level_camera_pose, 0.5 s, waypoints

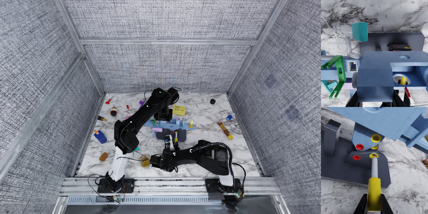R 97 812 360, 31 37 87, 87 -48 -10, 16. L 18 688 456, 3 99 13, 99 -1 -11, 39. Camera 878, 0 78 63, 100 0 0
R524703340531537587587452490016 L505672364503599513599499489039

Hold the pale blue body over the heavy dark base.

R524703340531537587587452490001 L505674364502599512599499490025
